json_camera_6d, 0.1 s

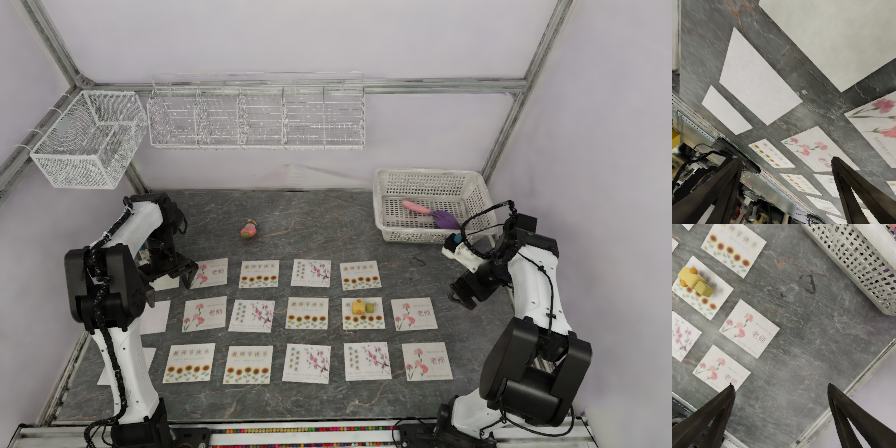R 306 148 837, -23 40 89, 75 -50 43, 91. L -422 175 893, -8 89 45, 60 -32 73, 91. Camera 883, 1 -63 -78
{"right": {"position": [0.306, 0.148, 0.837], "rotation": [-0.616, -0.766, 0.185, 0.752, -0.502, 0.427], "gripper": 0.091}, "left": {"position": [-0.422, 0.175, 0.893], "rotation": [-0.793, -0.331, 0.511, 0.604, -0.321, 0.730], "gripper": 0.091}}

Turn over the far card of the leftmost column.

{"right": {"position": [0.307, 0.148, 0.837], "rotation": [-0.617, -0.765, 0.184, 0.752, -0.503, 0.427], "gripper": 0.092}, "left": {"position": [-0.452, 0.136, 0.923], "rotation": [-0.892, -0.451, -0.023, 0.182, -0.407, 0.895], "gripper": 0.092}}
